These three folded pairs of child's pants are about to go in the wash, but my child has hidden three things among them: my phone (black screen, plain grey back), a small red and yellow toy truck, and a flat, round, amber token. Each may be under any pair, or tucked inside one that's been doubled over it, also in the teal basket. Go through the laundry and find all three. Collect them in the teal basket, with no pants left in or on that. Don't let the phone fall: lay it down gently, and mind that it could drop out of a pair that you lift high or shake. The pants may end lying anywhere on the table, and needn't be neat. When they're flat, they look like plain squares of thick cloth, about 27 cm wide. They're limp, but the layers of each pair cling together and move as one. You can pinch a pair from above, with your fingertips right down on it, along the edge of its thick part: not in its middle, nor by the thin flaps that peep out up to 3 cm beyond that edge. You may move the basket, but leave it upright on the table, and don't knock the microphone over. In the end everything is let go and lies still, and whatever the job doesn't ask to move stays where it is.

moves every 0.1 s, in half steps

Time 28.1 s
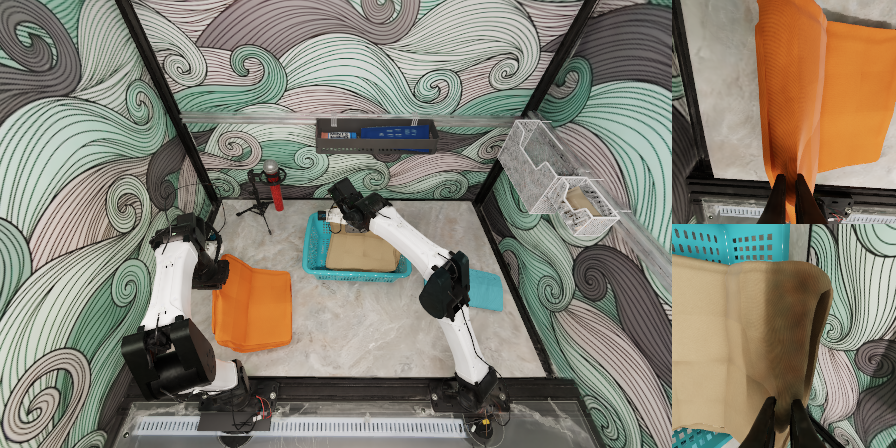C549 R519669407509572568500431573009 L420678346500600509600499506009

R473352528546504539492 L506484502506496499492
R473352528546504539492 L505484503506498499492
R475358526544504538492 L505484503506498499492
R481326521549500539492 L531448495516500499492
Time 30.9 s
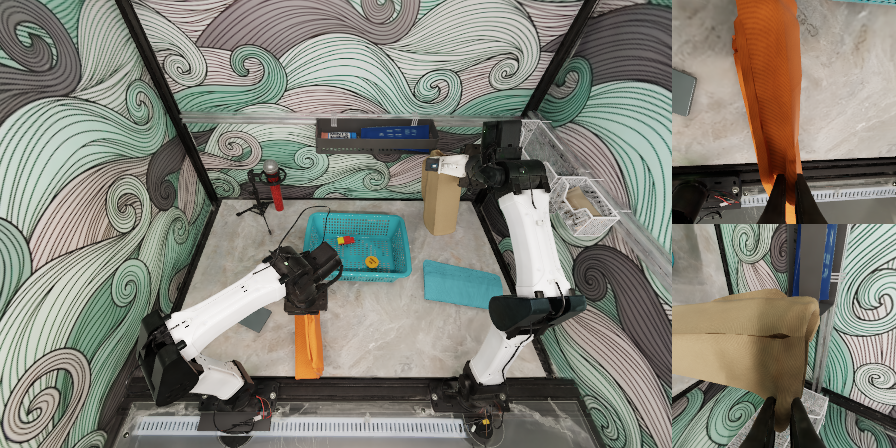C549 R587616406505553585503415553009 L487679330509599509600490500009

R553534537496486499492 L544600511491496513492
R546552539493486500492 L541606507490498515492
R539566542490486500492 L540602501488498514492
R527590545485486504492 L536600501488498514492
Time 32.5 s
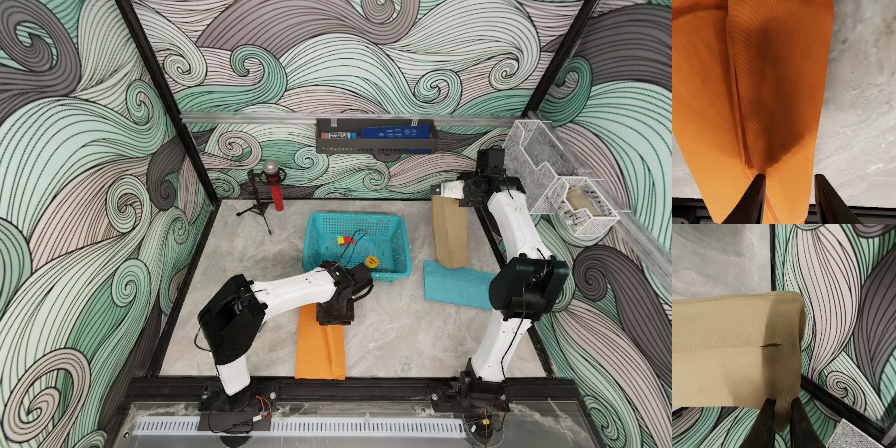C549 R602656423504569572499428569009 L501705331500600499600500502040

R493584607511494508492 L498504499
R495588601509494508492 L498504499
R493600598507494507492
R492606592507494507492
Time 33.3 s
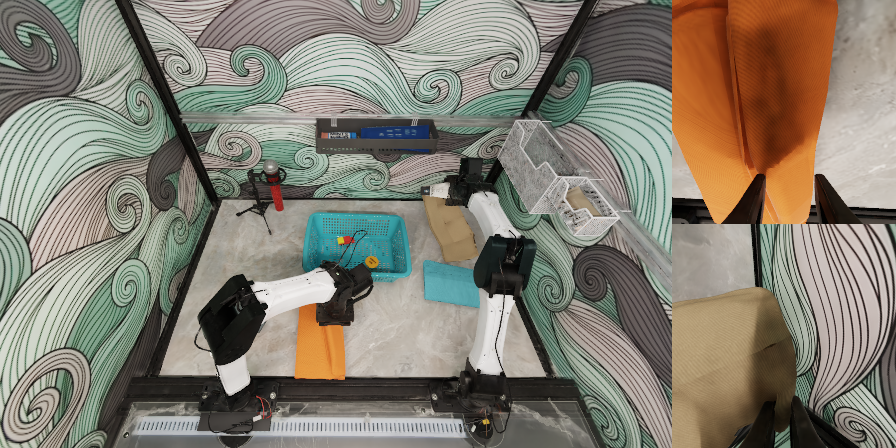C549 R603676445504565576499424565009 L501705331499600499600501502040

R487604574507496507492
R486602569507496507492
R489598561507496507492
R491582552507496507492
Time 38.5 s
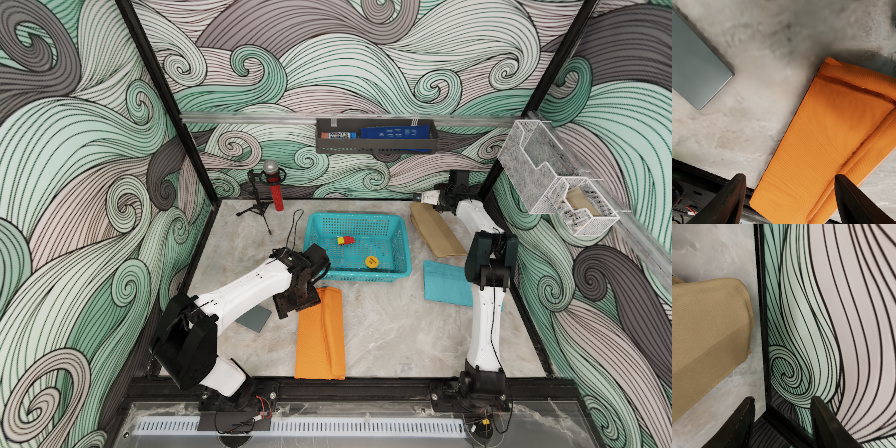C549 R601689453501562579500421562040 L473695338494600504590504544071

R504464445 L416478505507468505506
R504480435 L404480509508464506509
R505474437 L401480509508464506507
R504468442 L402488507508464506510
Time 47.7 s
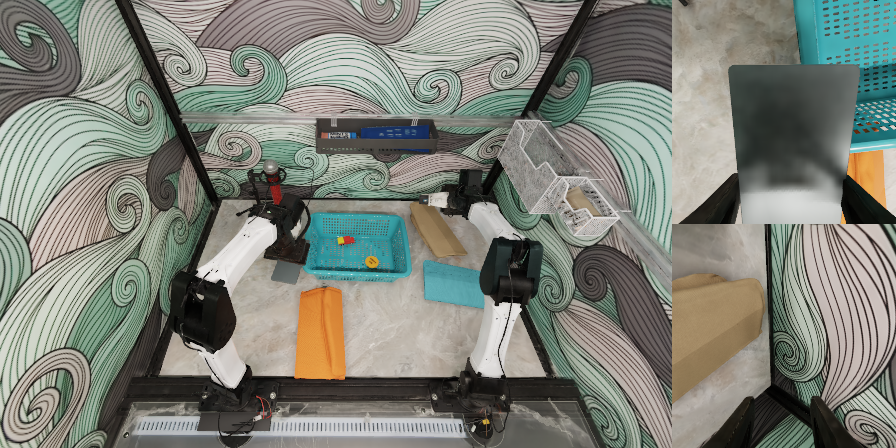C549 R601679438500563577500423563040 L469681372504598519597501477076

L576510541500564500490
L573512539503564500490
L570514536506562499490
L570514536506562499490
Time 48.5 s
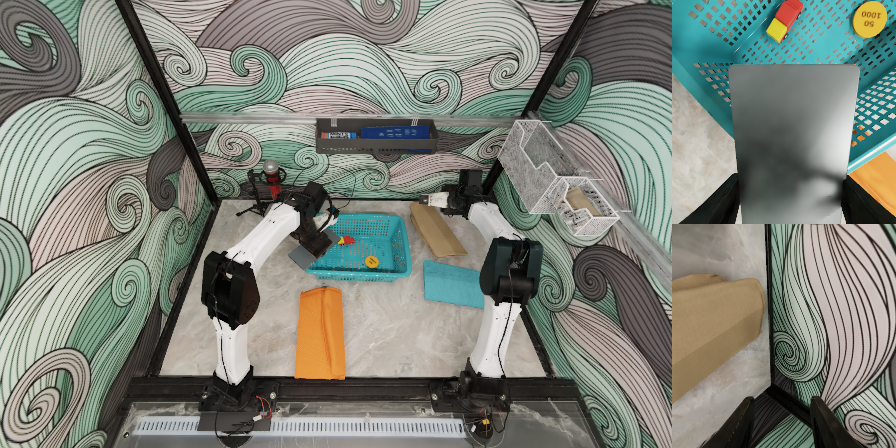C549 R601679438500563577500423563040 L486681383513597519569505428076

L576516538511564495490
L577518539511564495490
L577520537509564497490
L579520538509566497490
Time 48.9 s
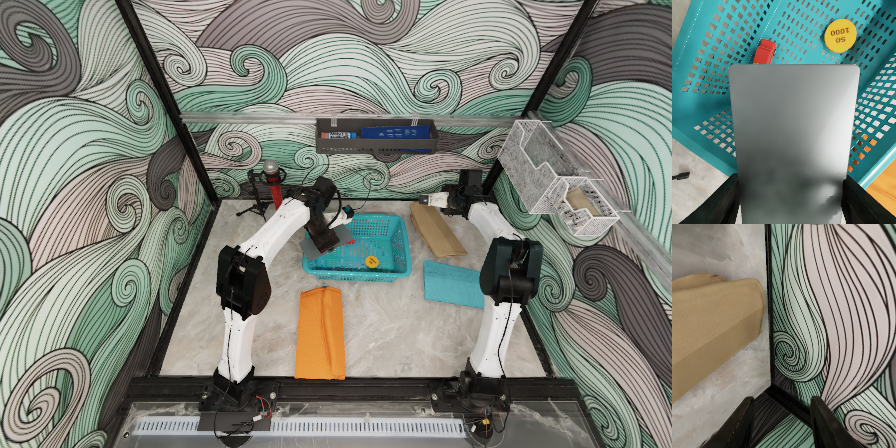C549 R601679438500563577500423563040 L495681389519596520547509412076

L575524533508566496490
L569530526508566496490
L564550520501562498490
L562566519497558500490
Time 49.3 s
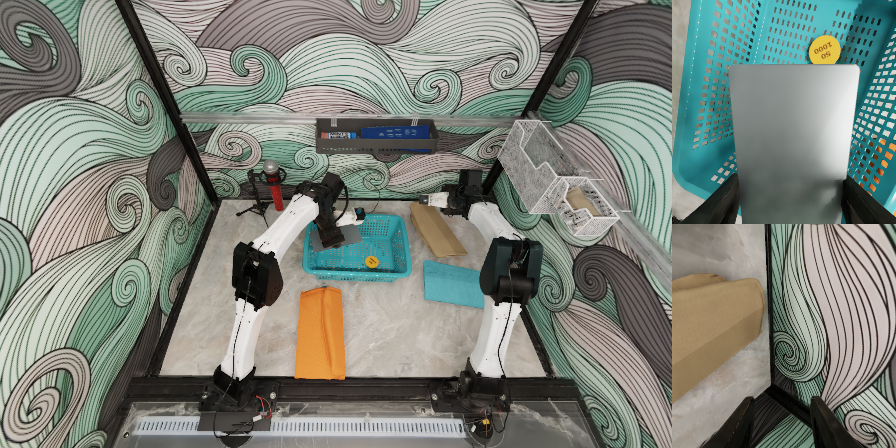C549 R601679438500563577500423563040 L502683395524595518521513403076

L552590512491546503490
L539608500484536506490
L528610491478528507490
L525608493479522505490
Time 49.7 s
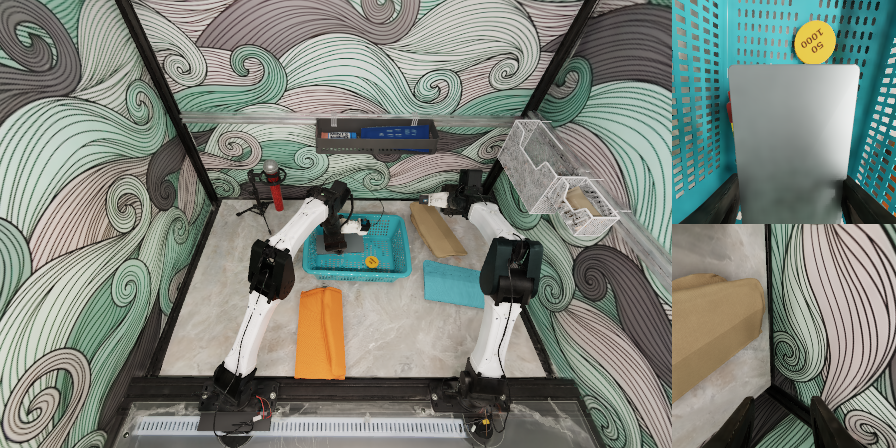C549 R601679438500563577500423563040 L505697396521597508505507400076

L525600493483520503490
L521592488483518503490
L521568490488514499490
L523562492490512498490
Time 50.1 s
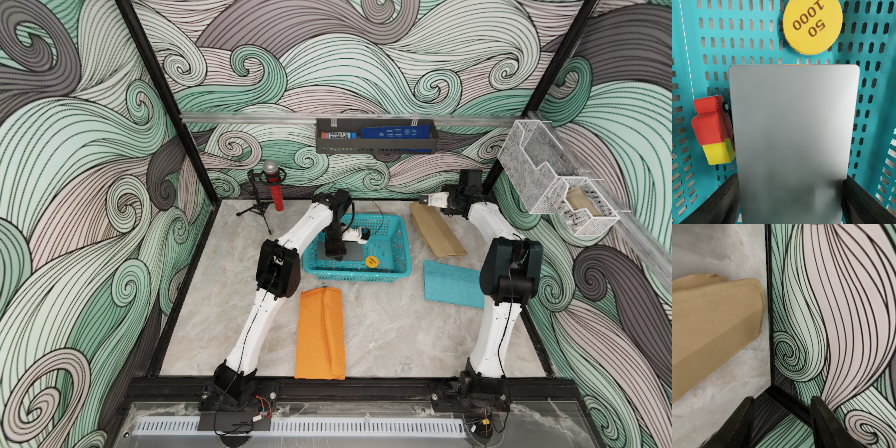C549 R601679438500563577500423563040 L505707396517598502500502400076

L522556493492510497490
L522550493493508495490
L522554493493506495490
L521556490493506495490
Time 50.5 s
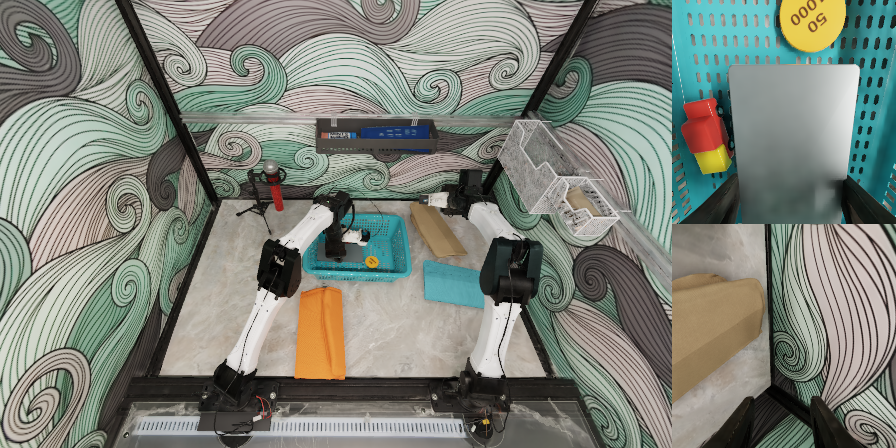C549 R601679438500563577500423563040 L505709397517599501498501400076

L518560488491506496490
L518554488491506496490
L520552489493506495490
L518554488493506495490
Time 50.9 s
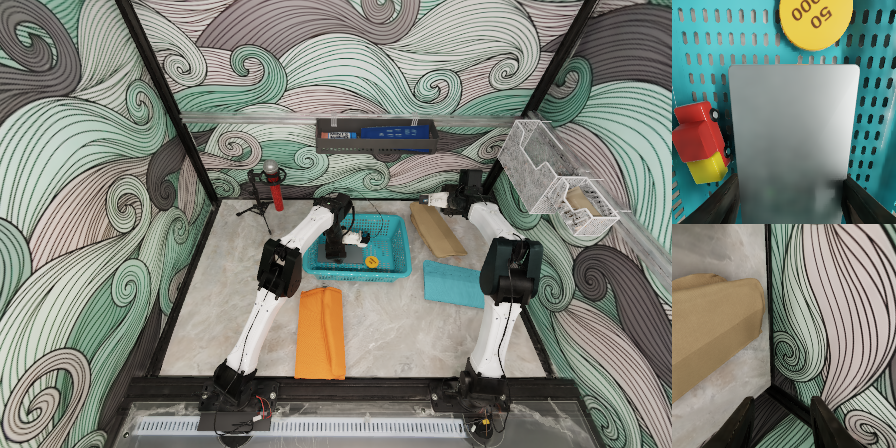C549 R601679438500563577500423563040 L505712397517599501498501400076

L516560487492506497490
L518552488493506495490
L517544490495504494490
L516542487493504495490
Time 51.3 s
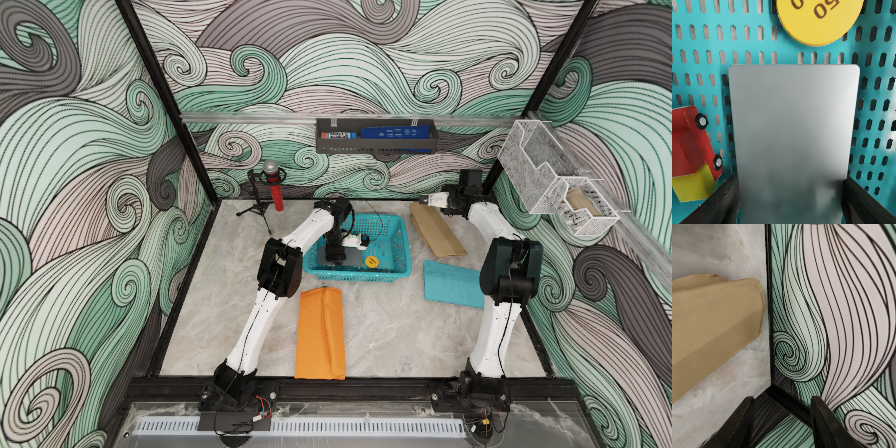C549 R601679438500563577500423563040 L505716397517599500498501400076

L516534487493504495490
L517526490495504494490
L517526490493504495490
L516526487493504495490
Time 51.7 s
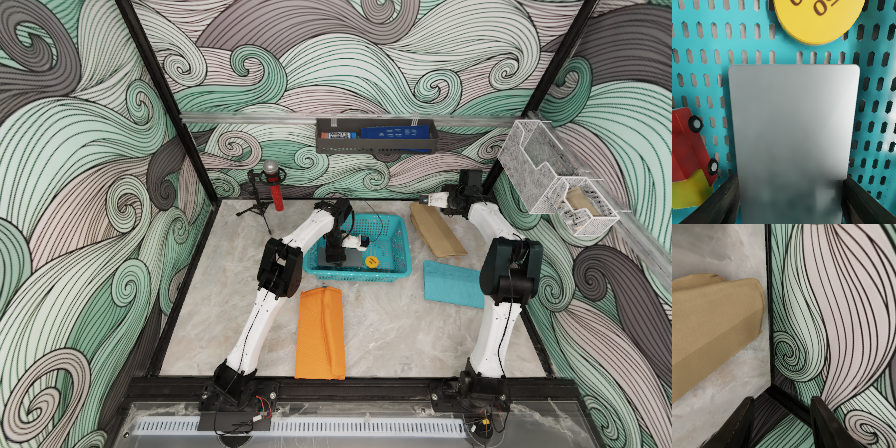C549 R601679438500563577500423563040 L506717396517598500498500400076

L515526489493504495490
L512524489495504497490
L507520490496504499490
L502516494
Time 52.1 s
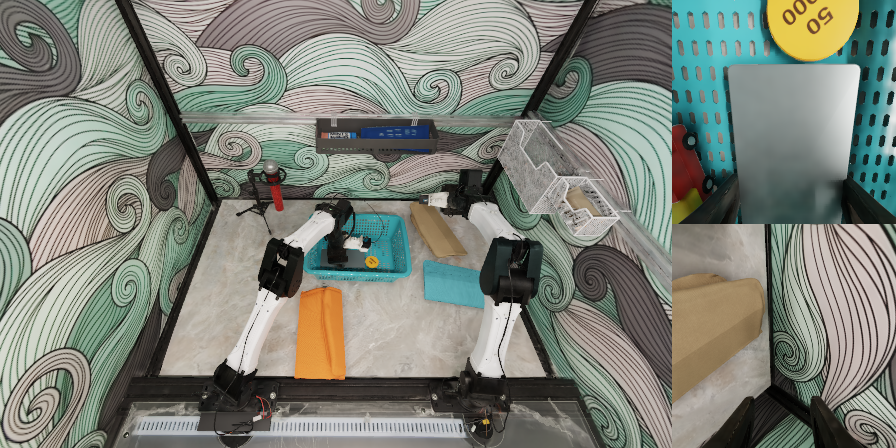C549 R601679438500563577500423563040 L508718396521598499496500400076

L498512496
L497512498
L498512496
L497512498
L498512496
L497510498
L496510495498500503515
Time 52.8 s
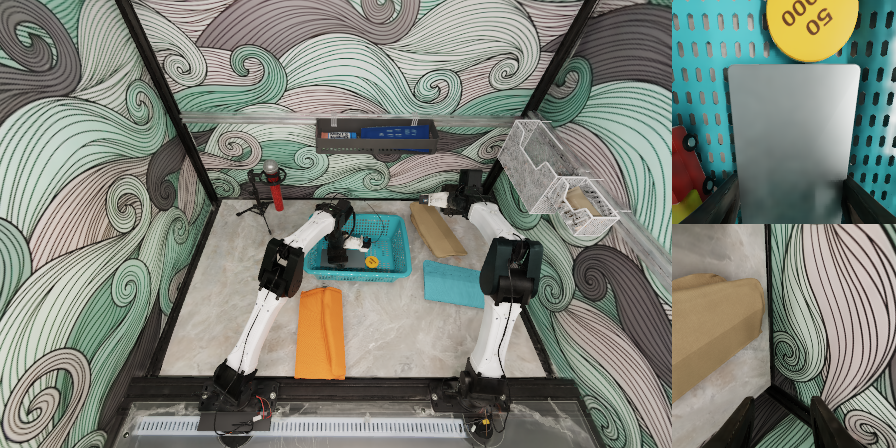C549 R601679438500563577500423563040 L508718396521598499496500400076

L496510495498500503515
L495510497498500503514
L494510498
L493510500
L493510500
L492488497500498500500
L490466493
L488430489504498498500
L484396484508498496500
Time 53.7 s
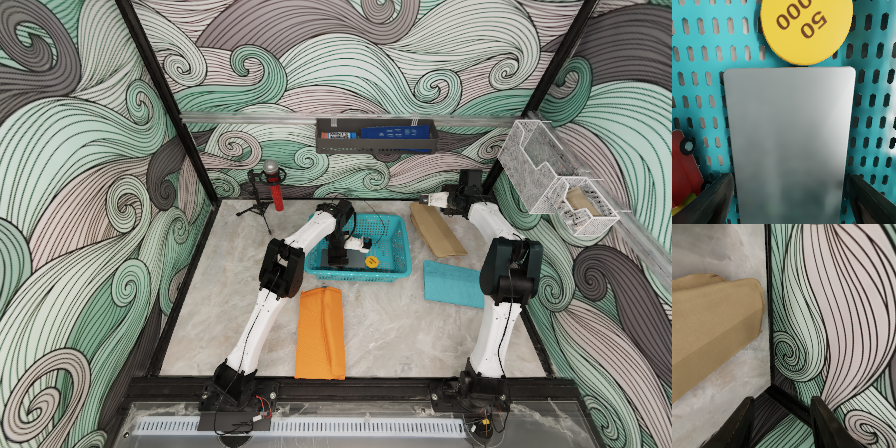C549 R601679438500563577500423563040 L508718395520598498494499400090

L482358480512498494500
L484324481517496490500
L490338493518496488500
L490338493518496488500
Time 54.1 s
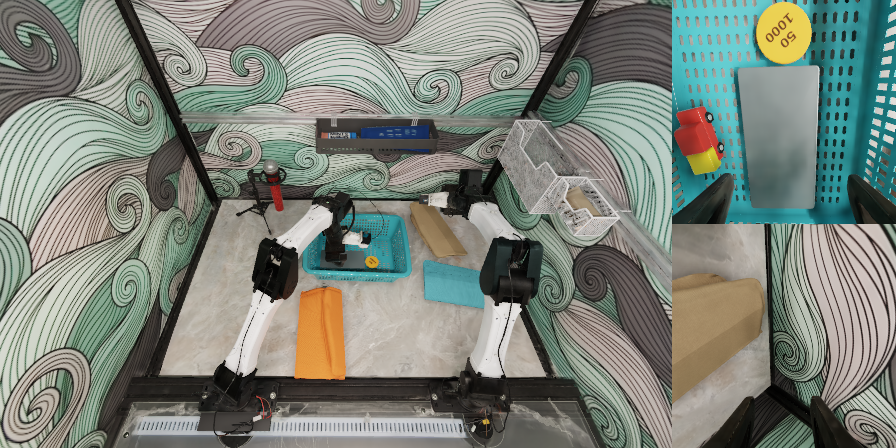C549 R601679438500563577500423563040 L506705392521598500494501400090

L489342492518496488500
L488348489518498488500
L488346486518498488500
L490368490518496488500
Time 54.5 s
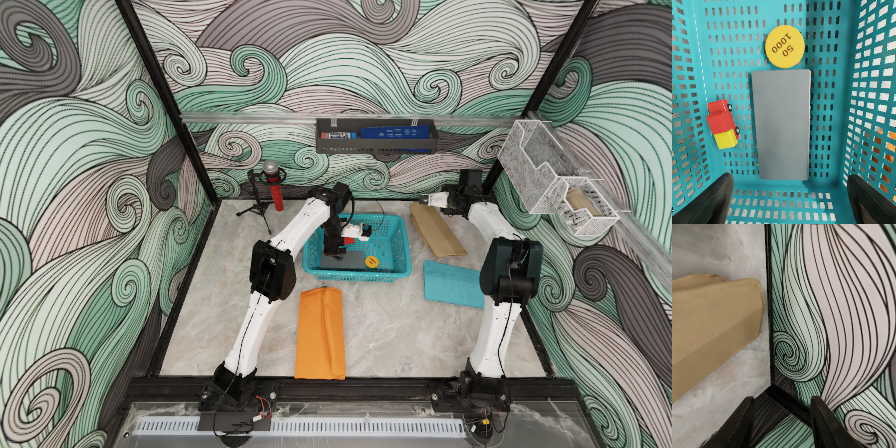C549 R601679438500563577500423563040 L506693392522597503494505400090

L492394494515496489500
L491418492511496491500
L493428495510498492500
L494428498511498491500
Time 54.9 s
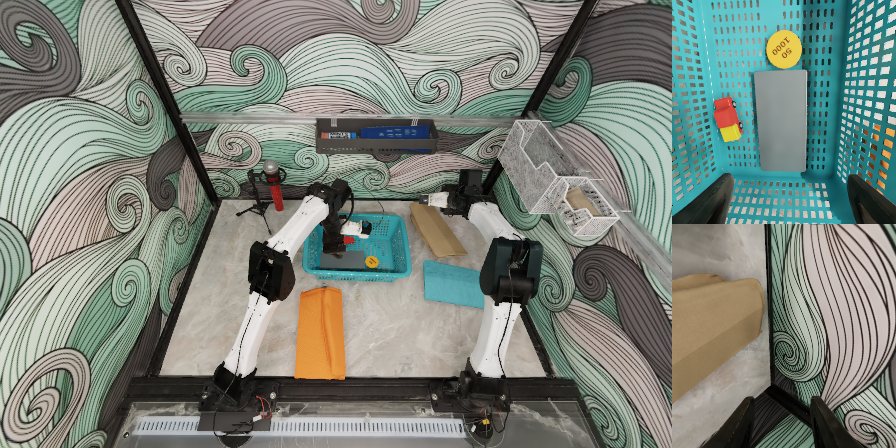C549 R601679438500563577500423563040 L505690391523597504494505400090

L496428499514496490500
L496436499511496491500
L496446499510498492500
L497468500506498495500
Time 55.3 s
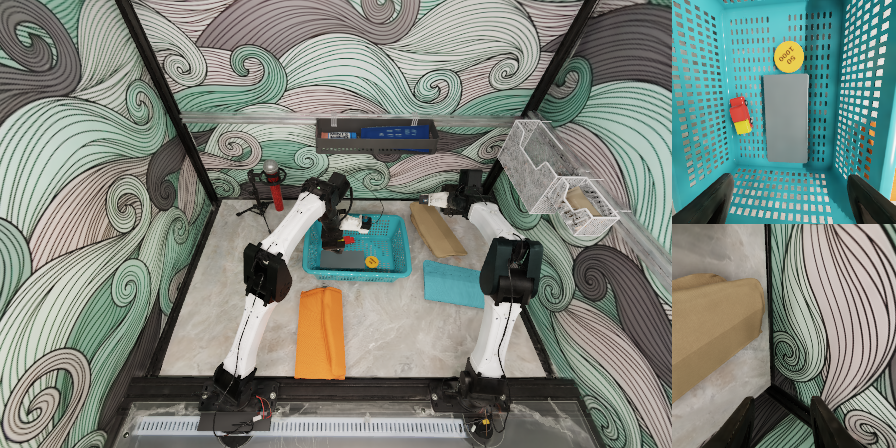C549 R601679438500563577500423563040 L505682390526596509495510401090

L500490503
hold
L500504500
L502506501
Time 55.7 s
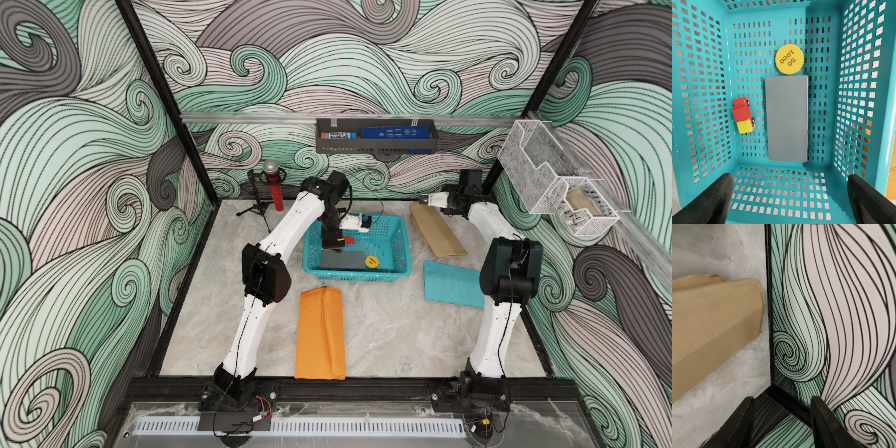C549 R601679438500563577500423563040 L505681390526596509495511401090

L500504500
L500504500
L500504500
L500504500
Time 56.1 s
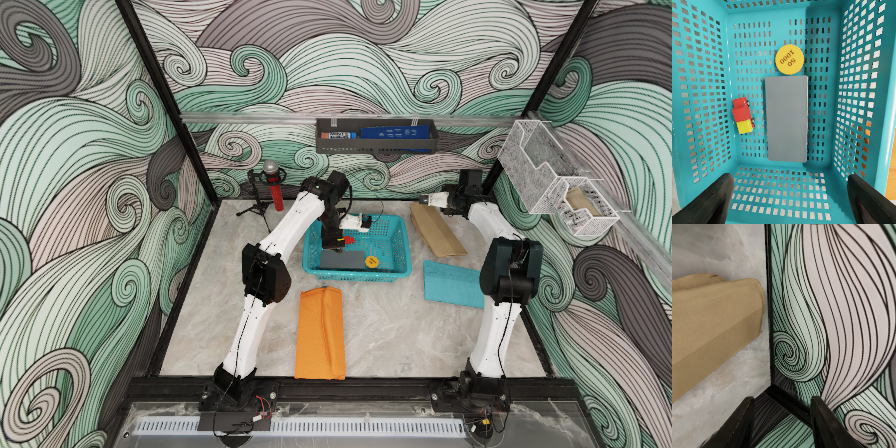C549 R601679438500563577500423563040 L505681390526596509495511401090

L500504500
L500504500
L500504500
L500504500
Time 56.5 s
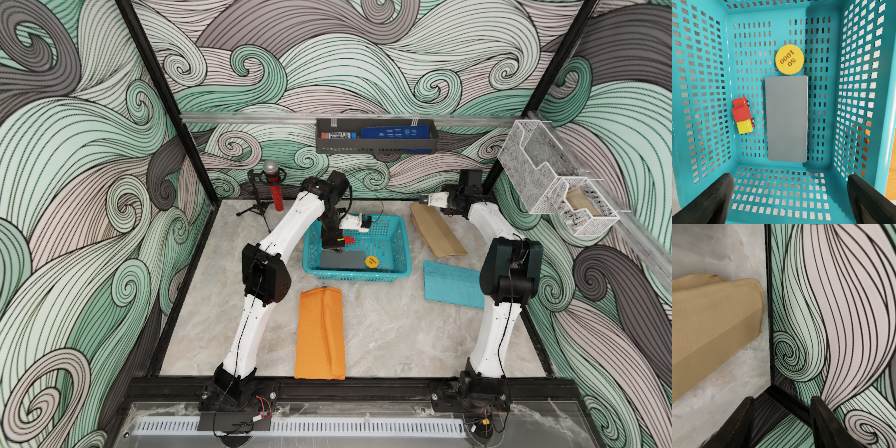C549 R601679438500563577500423563040 L505681390526596509495511401090

L500504500
L500504500
L500504500
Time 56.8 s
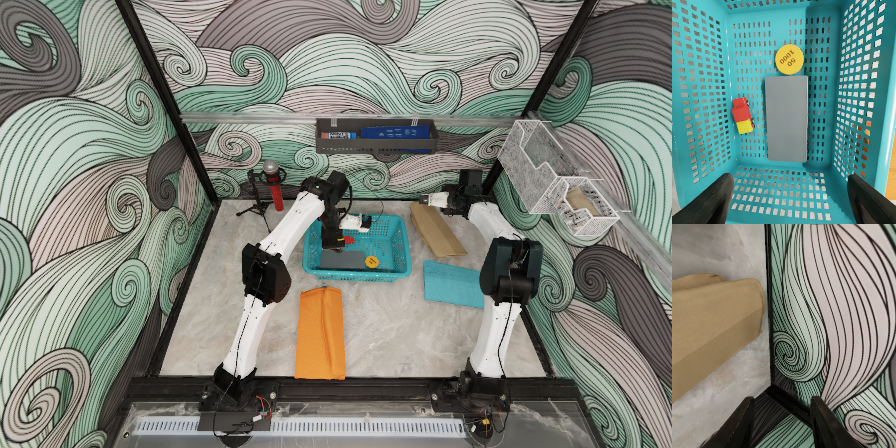C549 R601679438500563577500423563040 L505681390526596509495511401090

hold
hold
hold
hold
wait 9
done
